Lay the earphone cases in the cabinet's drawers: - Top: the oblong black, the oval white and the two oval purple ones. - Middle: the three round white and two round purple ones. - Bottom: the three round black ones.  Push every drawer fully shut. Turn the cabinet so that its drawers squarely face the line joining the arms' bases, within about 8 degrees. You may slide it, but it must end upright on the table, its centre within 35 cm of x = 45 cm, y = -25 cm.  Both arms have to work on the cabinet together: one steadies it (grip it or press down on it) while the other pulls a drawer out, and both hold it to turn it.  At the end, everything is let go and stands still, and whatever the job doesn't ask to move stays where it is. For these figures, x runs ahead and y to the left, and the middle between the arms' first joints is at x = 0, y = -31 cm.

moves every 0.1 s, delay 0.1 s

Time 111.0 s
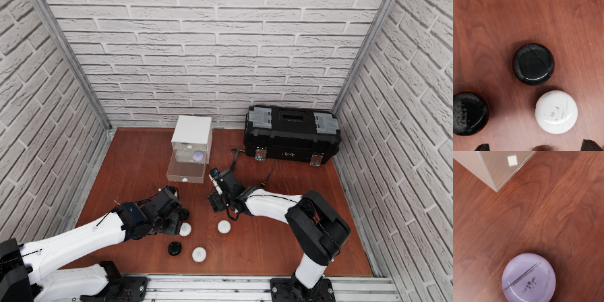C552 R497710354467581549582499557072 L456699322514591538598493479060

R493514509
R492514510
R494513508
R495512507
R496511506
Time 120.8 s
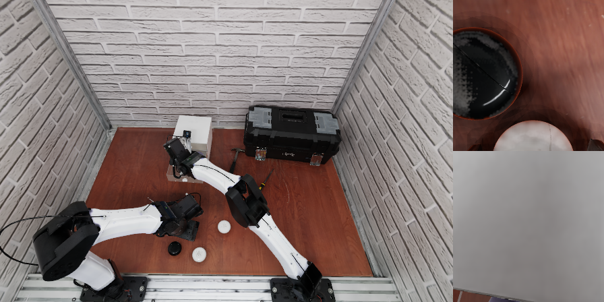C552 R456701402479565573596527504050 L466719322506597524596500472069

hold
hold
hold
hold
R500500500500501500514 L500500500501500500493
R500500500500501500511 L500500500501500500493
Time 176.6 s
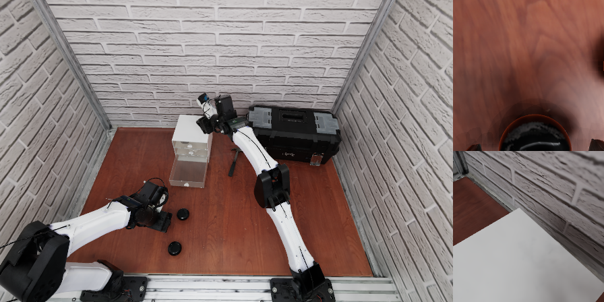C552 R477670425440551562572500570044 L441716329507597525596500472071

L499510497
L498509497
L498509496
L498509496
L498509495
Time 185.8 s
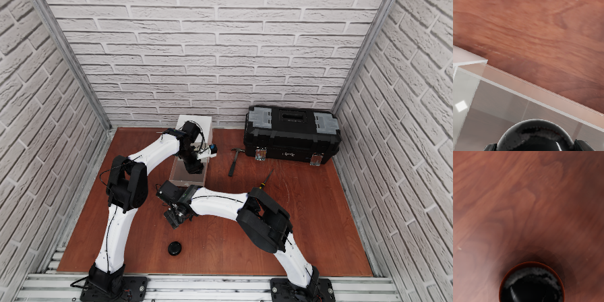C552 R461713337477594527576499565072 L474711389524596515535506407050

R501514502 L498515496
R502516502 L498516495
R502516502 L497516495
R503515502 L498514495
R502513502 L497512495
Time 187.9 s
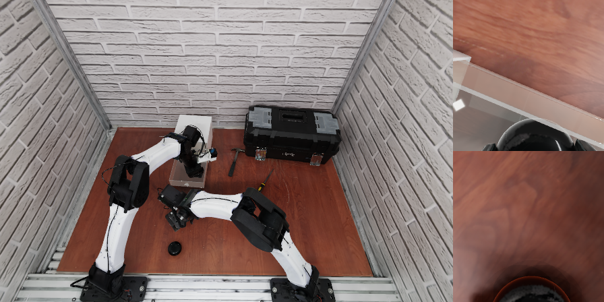C552 R461719337477593527576499565065 L474717388523597513535504406060

R500500500500500500486 L500498501
R500492499500500500486 L500493500
R500485499500500500486 L500487500
R503467500500500500486 L500472500
R507450501500500500493 L500456500
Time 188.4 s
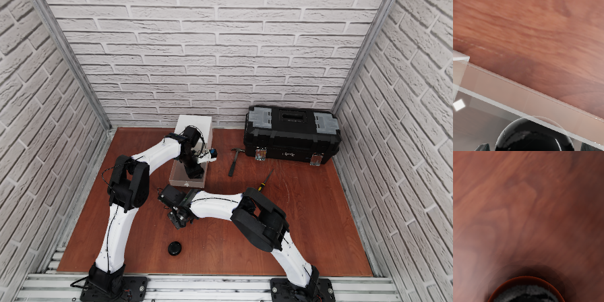C552 R461719337478594527576499565050 L473716388522597512535504406060

R517435504502501502493 L499445496501499500500
R526424507504503505493 L498442489501497500500
R533428508505503506490 L495456477500495500500
R538442506505503505490 L495466472500492500500
R539459502503503502490 L494477470500491499500
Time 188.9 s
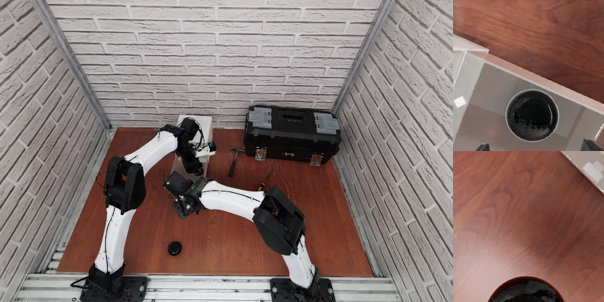C552 R470698340475592531578500563050 L471703384521597513538504408060

R538466501503502501490 L498485471501490499500
R536463502503502502490 L501489474502490498500
R535460503504502503490 L502488476503490498500
R535456504505502504490 L502486478504489497500
R535458502504502504490 L501485479505489497500
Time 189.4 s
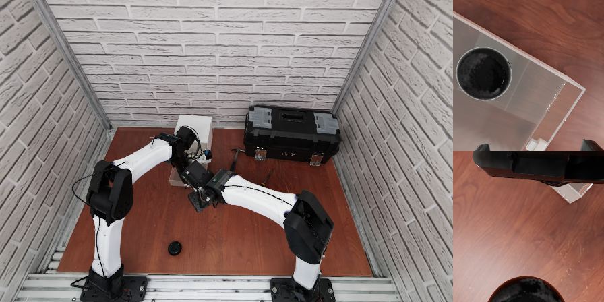C552 R484688343476590535581499559050 L468704371518598512547502412060

R535461501504502503490 L501486479505489497500
R535462500503502503490 L501487478505488497505
R535463499503501503490 L500489476504488497505
R531467498503501503490 L500489478504489497500
R526471497502500502490 L500489475504488497500
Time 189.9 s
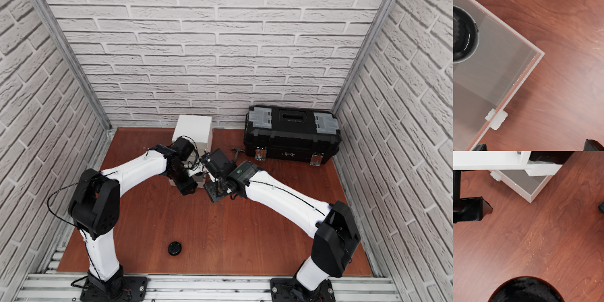C552 R498675346475588541584498554050 L466704359517598514558502418064

R520476496501500502490 L499490471504486497500
R513483495 L498492465503485497500
R506484494501498502490 L497492464503484497500
R502484495502498503490 L497492466503483497500
R500484496502499503490 L497493465503483497500
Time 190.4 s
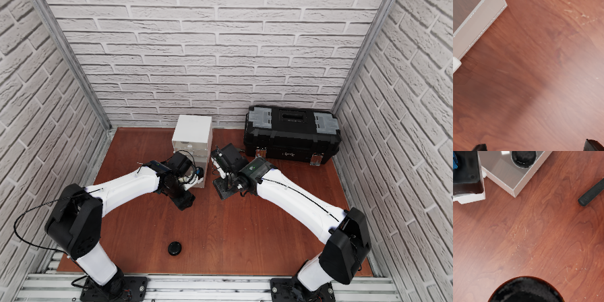C552 R503673346476588540584498554050 L464704344515597517569502427064

R500484496502499504490 L496494465503483497500
R500484496502499504490 L495495464503482498500
R499485497502499504490 L495496464503482498505
R499489499502500502490 L495496464502482498505
R499495501 L493497464502481498505
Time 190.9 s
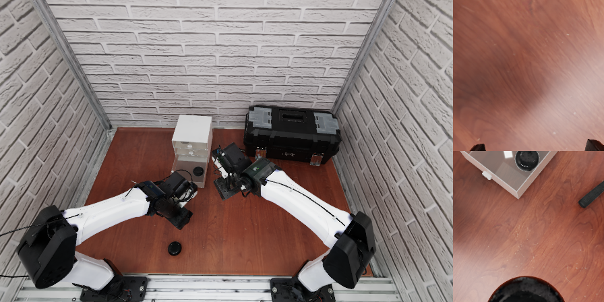C552 R503670344474587541584499555050 L462704327513597519580501440068

R499498502 L492498464502481498500
R499500502 L490499463501481499500
L489499466500482500500
L489499473500484501500
R500501502 L489499478500486501500
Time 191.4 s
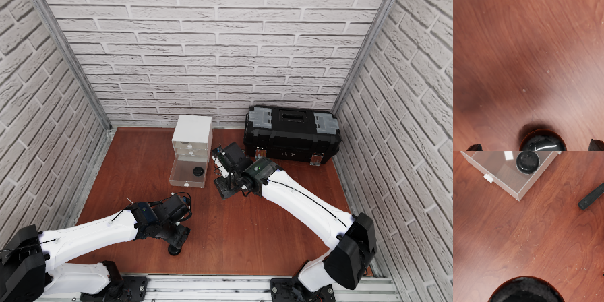C552 R503669345473587542584499555050 L461705312512597522588499453070

R500501502 L489500481500488501500
R500501502 L490500484500489501500
R500502501 L491499486501491502500
R500502501 L492499489501492502500
R500503501 L492499491501493502500
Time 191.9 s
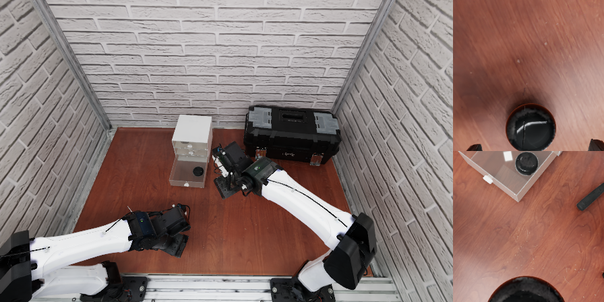C552 R503669345474587542584499554050 L459705306510597522592499461070

R500502501 L491499492501494502500
R500502500 L491499491501494502500
L492498491501495501500
L492498493501496501500
L493498496502496502500
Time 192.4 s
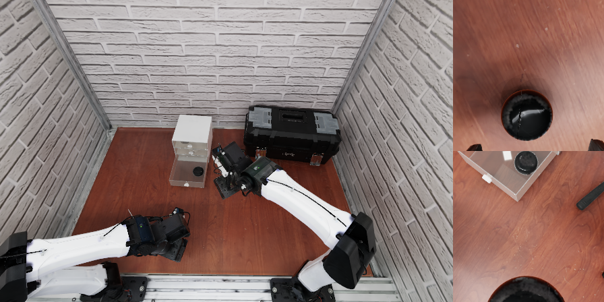C552 R503669345474587542584499554050 L459705303510597522594498466070

L493499498502497502500
L494499499502498502500
L493499500501498502500
L494498500
L495498500
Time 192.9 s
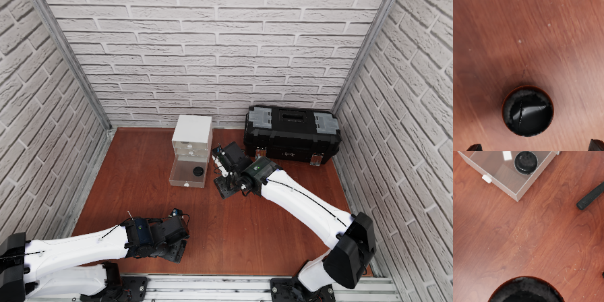C552 R503669345474587542584499554050 L458705302509597523595499468070

L496499500
L498499500
hold
hold
hold
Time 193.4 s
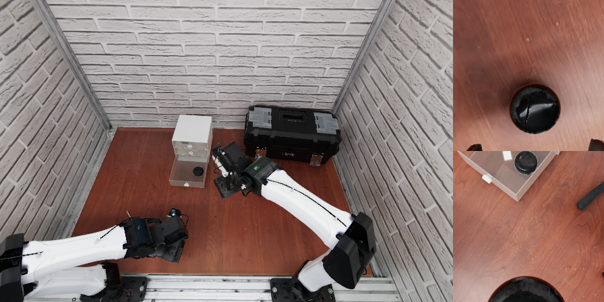C552 R503669345474587542584499554050 L457705302507597524595501468070

hold
R497503503500499501490
R494505506
R485510513500497502490
R476515518500495502490
R470516524501494504490
R466512528502493505490
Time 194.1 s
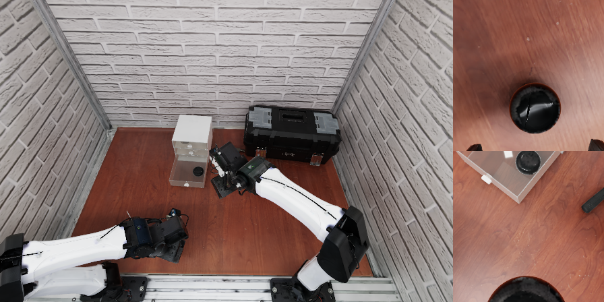C552 R499676349474588540583499555050 L457705302507597524595501468070

R463508531504492507490
R462506532504492507490
R462508530504491507490
R462509530503491506490
R463509529503491506490
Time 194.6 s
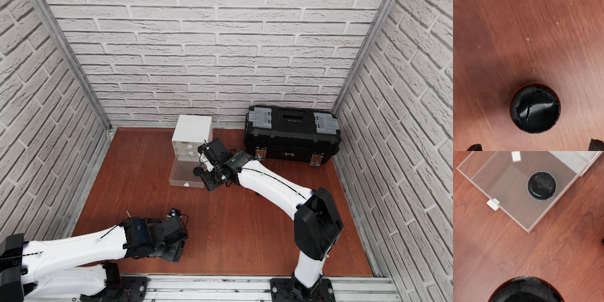C552 R488683359468587539580502560050 L457705302507597524595501468070

R463509530503491506490
R464510529503491506490
R464511528503491506490
R463512528503491506490
R463512527503491506490
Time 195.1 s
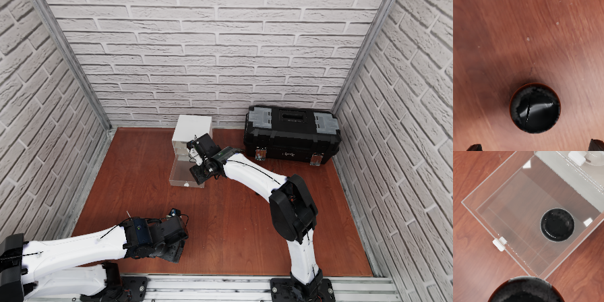C552 R477689369463585537576505565050 L457705302507597524595501468070

R464512528503491506490
R465513527502491506490
R466512526502491505490
R469511523502492505490
R475510517501493504490
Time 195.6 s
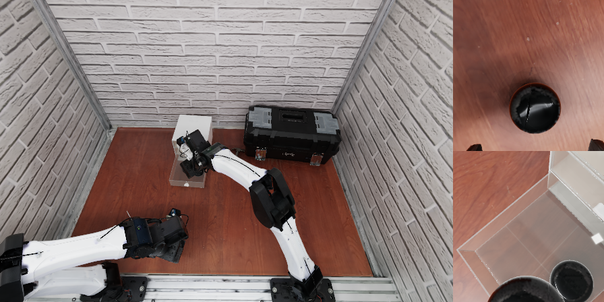C552 R464695381456582536571507570050 L457705302507597524595501468070

R480509512500493503490
R484508510500494502490
R487508507500494501490
R489509504499494501490
R491510503499495500490
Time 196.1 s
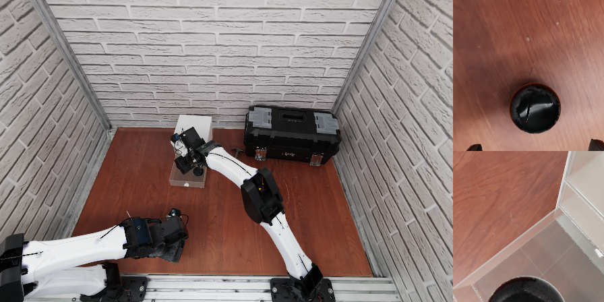C552 R457698387451579536567508573050 L457705302507597524595501468070

R492509502499495500490
R493509502498496500490
R493509502498495500490
R492509503498495500490
R495509501498496500490
